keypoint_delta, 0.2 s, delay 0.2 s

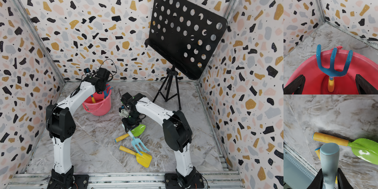R -68 775 380, -29 93 -22, 74 36 57, 22. L -325 679 635, -59 59 55, 74 12 67, 85. Camera 881, 1 76 64, 100 -1 0

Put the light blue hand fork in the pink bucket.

R504491515479480490450470450 L506444437543502511520522522
